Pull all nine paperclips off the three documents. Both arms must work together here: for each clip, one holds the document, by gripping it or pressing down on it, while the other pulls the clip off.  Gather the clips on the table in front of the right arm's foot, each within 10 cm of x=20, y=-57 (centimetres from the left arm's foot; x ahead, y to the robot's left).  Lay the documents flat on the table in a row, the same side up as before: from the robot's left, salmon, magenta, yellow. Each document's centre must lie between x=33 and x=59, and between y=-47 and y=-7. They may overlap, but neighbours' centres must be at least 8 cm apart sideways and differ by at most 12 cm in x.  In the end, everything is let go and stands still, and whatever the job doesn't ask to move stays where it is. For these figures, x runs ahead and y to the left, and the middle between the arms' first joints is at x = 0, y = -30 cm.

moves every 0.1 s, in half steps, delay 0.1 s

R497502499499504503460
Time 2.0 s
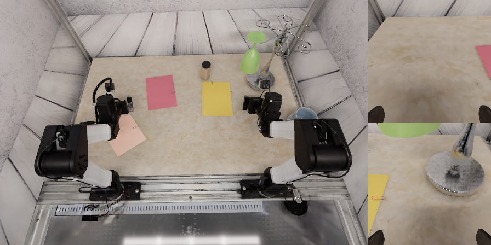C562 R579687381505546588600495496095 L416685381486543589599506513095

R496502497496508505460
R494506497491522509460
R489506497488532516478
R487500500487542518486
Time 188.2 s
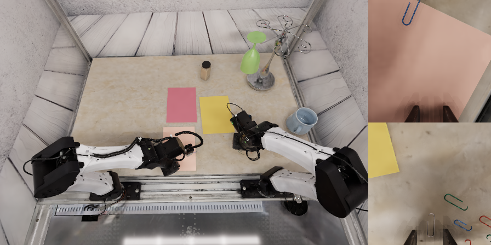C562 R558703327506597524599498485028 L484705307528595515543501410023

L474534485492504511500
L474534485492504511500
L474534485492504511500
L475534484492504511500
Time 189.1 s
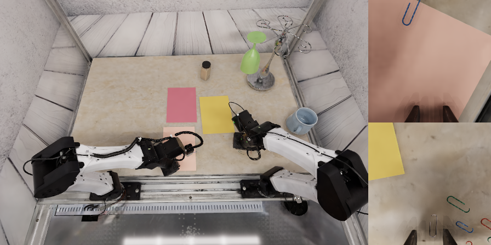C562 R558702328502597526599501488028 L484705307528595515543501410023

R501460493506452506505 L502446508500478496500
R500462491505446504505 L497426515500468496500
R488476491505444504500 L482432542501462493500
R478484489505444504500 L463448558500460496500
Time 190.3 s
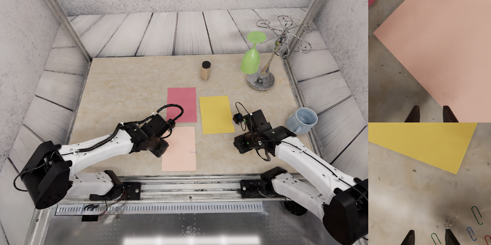C562 R552695326478593530590508543033 L469697326517595525578503437023

R460498497507470508500 L476476556502488492500
R457500496506470506500 L477478554501490493500
R454500495506468506500 L475478559502488492500
R447498494507464508500 L464476576502482492500
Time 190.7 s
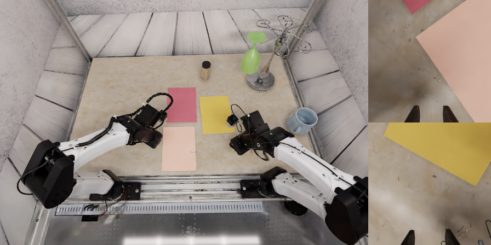C562 R547695326471591529583508555033 L461696334514595527585502447023

R460498497505472509500 L477476558505488493500
R458496498507472508500 L479476562505490493500
R454498495507468508500 L474476566505488493500
R446498493507462510500 L461476584505480493500
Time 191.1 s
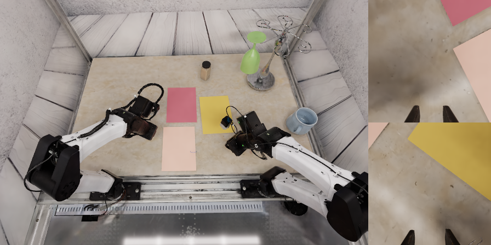C562 R542695325466590528574508566033 L455696343511595528590502456023

R457498496505472509500 L475476563507488492500
R455498497505470509500 L478474564507488492500
R452496494505468509500 L473474567507486492500
R444496494507462510500 L460474585508480493500
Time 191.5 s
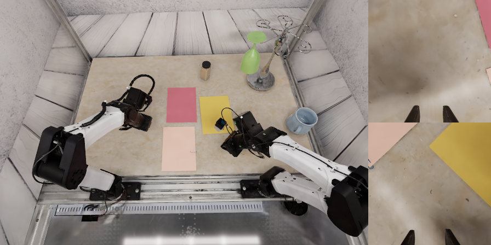C562 R537695325460588524564508576033 L448696352508595529594502467023

R454492495507470510500 L472476565506486494500
R452490499508468511500 L471478564506486494500
R446488497508464511500 L466478568506484494500
R441490496508462511500 L457478576506480494500
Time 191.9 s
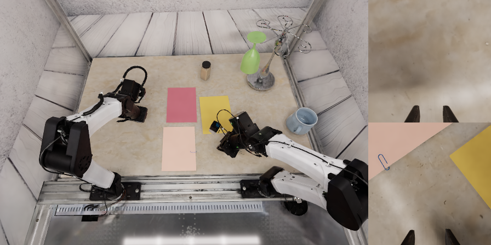C562 R532696324455587520553507585033 L442695361505595530597502477023

R430486497509454513500 L462478568506482494500
R420478500514450517500 L471478556506484494500
R412476502515444519500 L484480538504490495500
R407474500516442521500 L492482523503494494500
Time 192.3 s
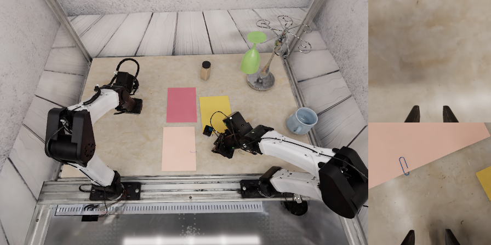C562 R525697322450586512534507594033 L436695370503595531599502486023

R428476500512456518500 L498482513503498494500
R434482499511466517500 L499484510502498495500
R440488498509474513500 L499484510
R439494497506478511500 L499482510
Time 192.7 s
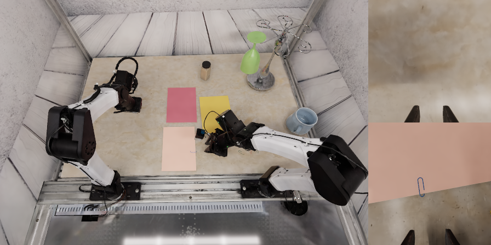C562 R517697321444583506515504599033 L436695371502595531599502487023

R443494499506480511500 L499482512
R452488503504486512500 L499482512504498495500
R456488503504488512500 L499482512504498495500
R458490502503492510500 L499482512504500495500
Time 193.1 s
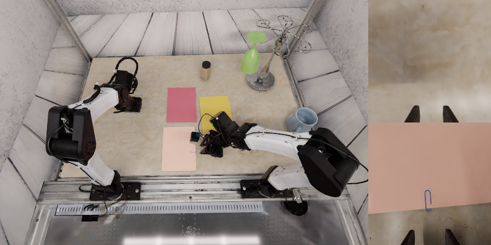C562 R512699321443582503508502600033 L436695371502595531599502488023

R457494500502492508500 L501484511504500495500
R459496499500494509500 L499484512504500495500
R461494503500496509500 L499484512504500495500
R466492505499498507500 L499482512504500495500
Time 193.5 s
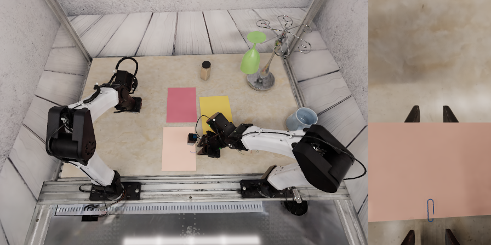C562 R509700320442582502505501600033 L436695371502595531599501488023

R472490504499498507500 L501482511504500495500
R475488504499498507500 L499484512504500495500
R477486503 L499484512504500495500
R479488502 L501484511504500495500
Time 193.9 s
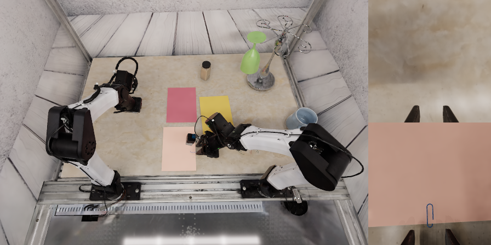C562 R508700320441581502504501600033 L436695371502595531599501488023

R479488502 L501484511504500495500
R479488502 L501484511504500495500
R480488501 L499484512504500495500
R480488501 L499482512504500495500
R479488502 L499484512
R479488502 L499484512
R480488501 L499484512
R479488502 L499484512
R480488501 L499484512
R480488501 L500486509
R480488501 L502490504
R480488501 L503494501
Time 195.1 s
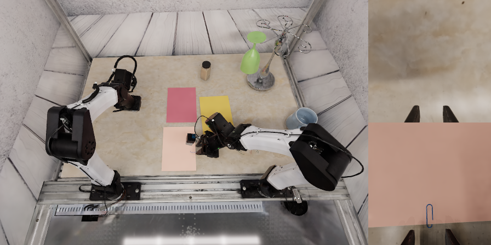C562 R508700320441581502504501600033 L435693372503594533599501488023

R480488501 L502494499
R480490501 L502496499
R486494499 L502496499
R492498498 L502496499
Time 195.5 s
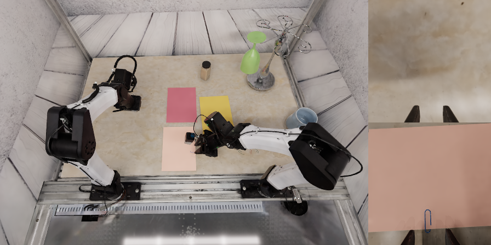C562 R506699321440580502504500600033 L435693372503594533599501488023

R496500497 L502496499
R496500497 L502496499
R496500497 L500496500
L500496500
L500496500
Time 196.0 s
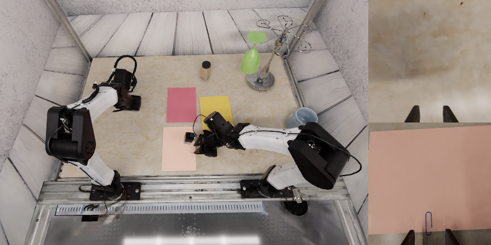C562 R506699321439580501504501600033 L435693372504594533599500488023

L500496500
L500496500
L500496500
R501510497501500497500 L500496500
R500520496 L500496500
R502528495 L500496500
R505532497 L501496502
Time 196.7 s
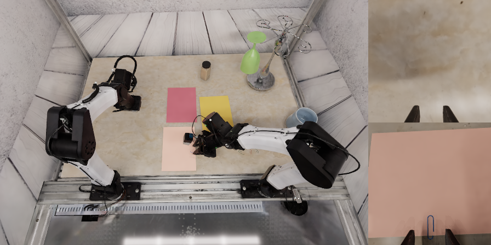C562 R505700320439579500503501600033 L436693372504595532599500488023

R512532496 L501496502
R513528495 L501496502
R515526494 L500496500
R515528494
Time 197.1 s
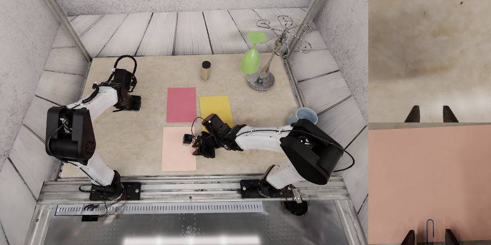C562 R504702321438579501503501600033 L436693372504595532599500488023

R517534493499502494500
R517532493499502494500
R517524493499502494500
R515518494
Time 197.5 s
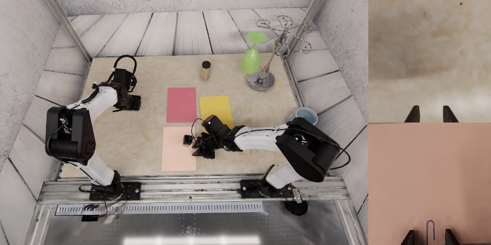C562 R504704320439579501503501600033 L436693372504594533599500488023

R517518493
R517518493499502494500
R517518493499502494500
R519518492499502494500
R519518492499502494500
R519518492499502494500
R519518492499502494500
R517518493499502494500
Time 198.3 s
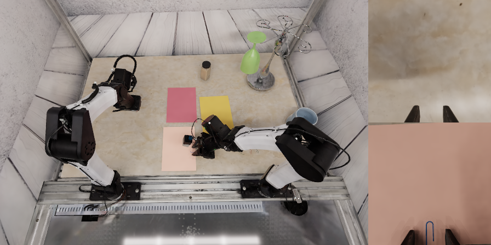C562 R504704321438579501503501600033 L436693372504594533599500488023

R517516493499502494500
R517516493499502494500
R517516493498502492473
R517516493498502492473
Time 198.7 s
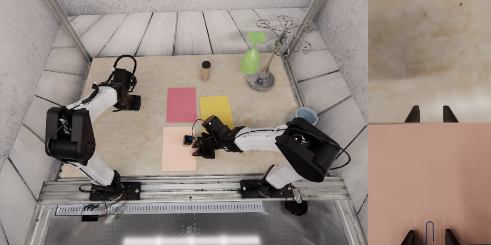C562 R504704320437578501502501600026 L436693372504594533599500488023

R518516495500502491486
R519518497500504491500
R519518497500504491500
R519518497500504491500
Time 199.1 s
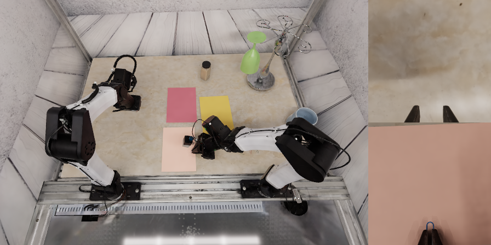C562 R504704320437578500502501600006 L436693372504594533599500488023

R517508498499504489506
R515496499499502489500
R510472501499504489500
R506446503500502491500
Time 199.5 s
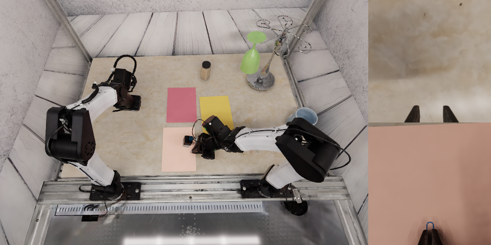C562 R504704320438578500502501600006 L436693372504594533599500488023

R495436512501502493500
R488438520
R478464539
R470484555499502494500
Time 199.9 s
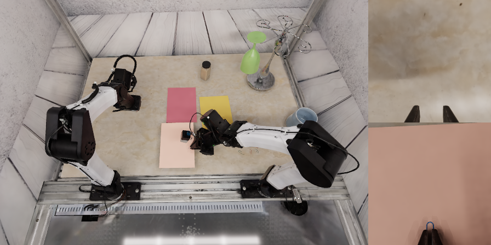C562 R502695322438579501502501600006 L436693372504594533599500488023

R476500549499502494500
R473502555
R471498564
R462492573
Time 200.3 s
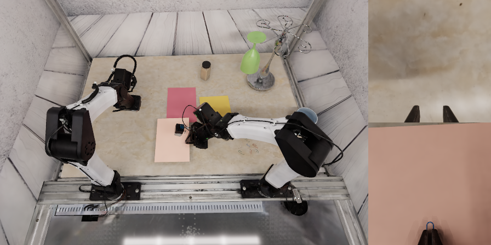C562 R496696329440580500503502600006 L436693372504594533599500488023

R458492577
R458494575
R462496568
R462498568
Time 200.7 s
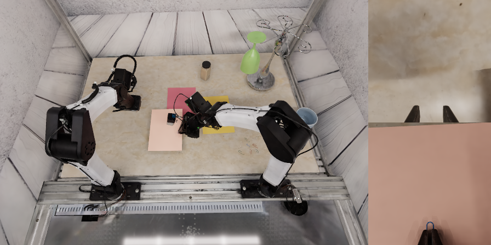C562 R488695342440580502504501600006 L436693372504594533599500488023

R462498568
R463498566
R464498567
R464500567
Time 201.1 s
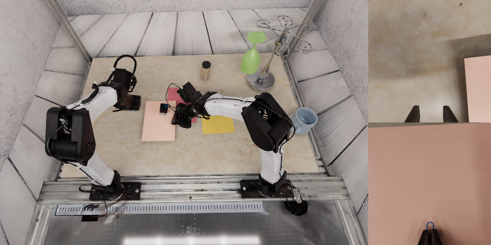C562 R480696353440580503504500600006 L436693372504594533599500488023

R464500565
R465502566496496497500
R469504564495496496500
R470504562494496497500
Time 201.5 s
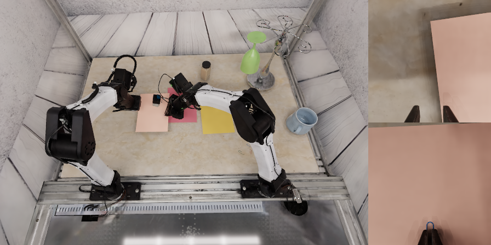C562 R472695365439580503504499600006 L436693372504594533599500488023

R473512560494498497500 L499506503
R476520556493498495500 L500510504
R487538539493498495500 L501528506
R499550523493498495500 L500548509
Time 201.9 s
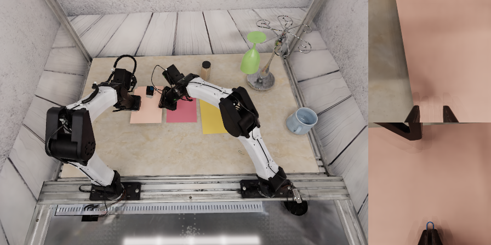C562 R464696376439579504504498600006 L436693372504594533599500488023

R511554503493498495500 L502564508
R511546503495498498500 L501574506
R509530504 L502566508
R508524507 L501554511
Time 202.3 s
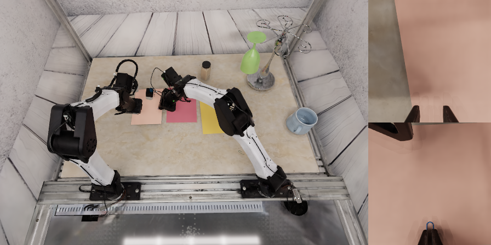C562 R464703377441581501503501600006 L436699372504595532599500488023

R508520507 L501546506500500500500
R510518506 L500546500496498500500
R509518504 L498548488489498501500
R511518503 L497548481487498500500
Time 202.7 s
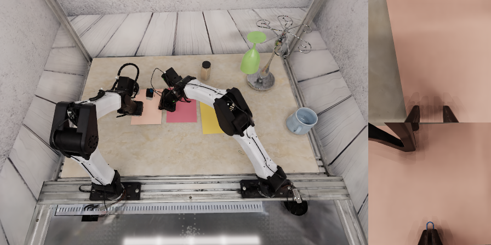C562 R463703377440580502503500600006 L436704372504594533599500488023

R511518503 L498544479487500500500
R511516503 L496548472483500502500
R511516503 L496550468480498501500
R511516503 L496554463479498502500
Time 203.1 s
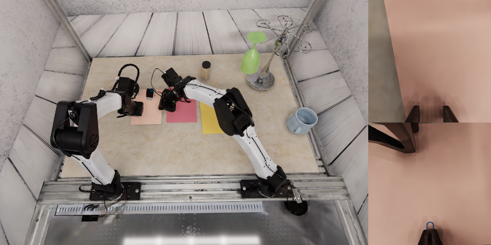C562 R463704377440580502503500600006 L436705372504595532599500488023

R511516503 L494558460477498503500
R511514503 L494558460477500503500
R511512503 L494560455476500502500
R511512503 L494562451474500503500
R511510503 L495562453474498503500
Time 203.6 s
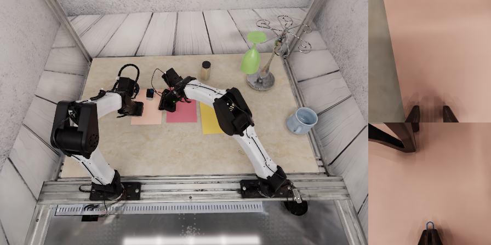C562 R463704377440580501503501600006 L436705372504595532599500488023

R511510503 L495562453474498503500
R511510503 L495562453474498503500
R509508504 L495562453474500503500
R508508502 L495562453474500503500
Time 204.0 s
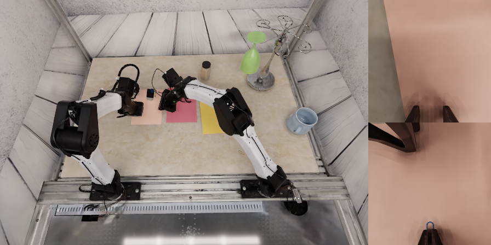C562 R463704377439579500502501600006 L436705372504595532599500488023

R509508504 L495562453474498503500
R509508504 L495562453474498503500
R509508504 L495562453474498503500
R509508504 L495562453474500503500
R508508502 L495562453474500503500
R508508502 L495562453474498503500
R508508502 L495562453474498503500
R508508502 L495562453474498503500
R508508502 L495562453474498503500
R508508502 L494562451474500503500
R508508502 L495562453474500503500
R508508502 L495562453474498503500
R508508502 L495562453474498503500
R508508502 L495562453474498503500
R508508502 L495562453474500503500
R508508502 L495562453474500503500
R508508502 L495562453474498503500
R507508501 L495562453474498503500
R507506501 L495562453474498503500
R505506502 L495562453474498503500
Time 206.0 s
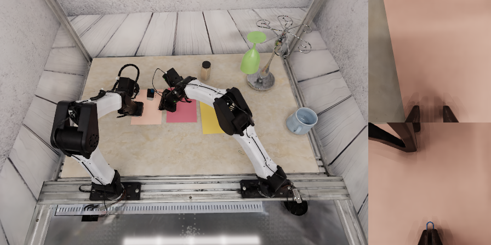C562 R464704377439579500502502600006 L436705372504595532599500488023

R504500500 L495562453474500503500
R504494500 L495562453474500503500
R505482502 L495562453474498503500
R504470503 L495562453474498503500
R508462502 L494562451474498503500
R511456503 L495562453474500503500
R515454503 L494562451474500503500
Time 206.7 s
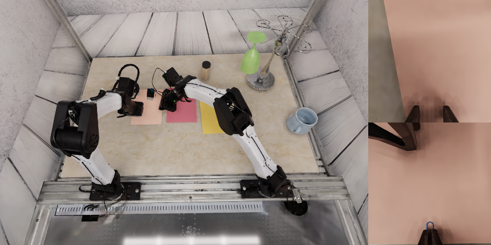C562 R464704377440580499502502600006 L436705372504595532599500488023

R520450503 L495562453474498503500
R524446503 L494562451474498503500
R520442499 L495562453474498503500
R514438492506498503500 L494562451474498503500
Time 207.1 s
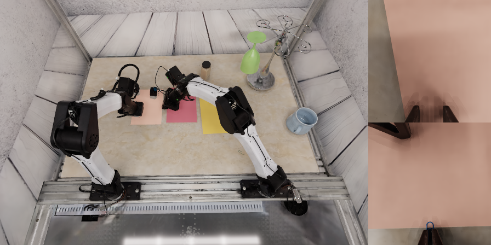C562 R469704378442581499504504600006 L436705372504595532599500488023

R508434489507496505500 L494562451474498503500
R507424487507494508500 L495562453474500503500
R508418489507494510500 L494562451474500503500
R517410486508496511500 L494562451474498503500
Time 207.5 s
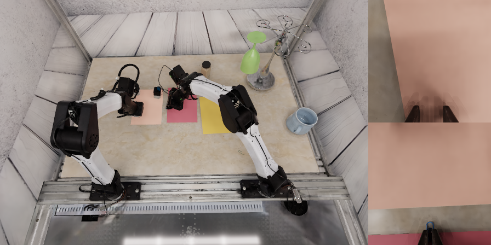C562 R474704378445584498505506600006 L436705372504595532599500488023

R527404483511498512500 L495562453474498503500
R539408472511504512500 L495562453474498503500
R545414466513508511500 L494562451474498503500
R538424470516510512500 L494562451474498503500
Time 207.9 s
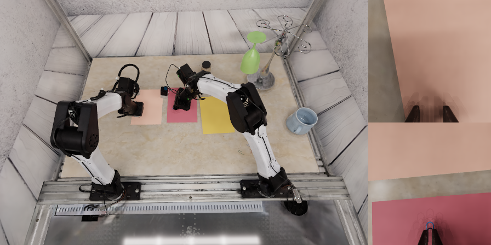C562 R484701374448585497508509599006 L436705372504595532599500488023

R537428476516514512500 L495562453474500503500
R536434478516516512500 L494562451474500503500
R544438476515518510500 L495562453474498503500
R523438488516514512500 L494562451474498503500
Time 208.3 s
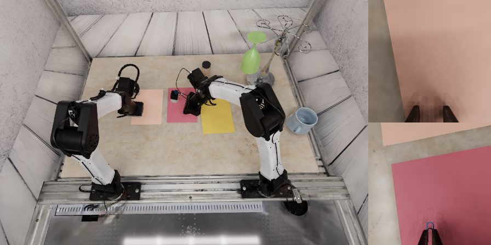C562 R496700367451587500516509598006 L436705372504595532599500488023

R524438489518514513500 L494562451474498503500
R528442485517516511500 L494562451474498503500
R545448474515518510500 L494562451474498503500
R525446487515514510500 L494562451474498503500
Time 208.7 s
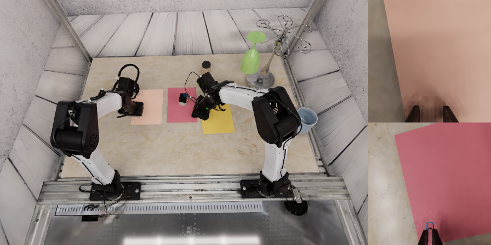C562 R506699362453588504524508597006 L436705372504595532599500488023

R527446490516514512500 L494562451474500503500
R531452486515514510500 L494562451474500503500
R548458472514518509500 L494562451474498503500
R530454484514514509500 L494562451474498503500
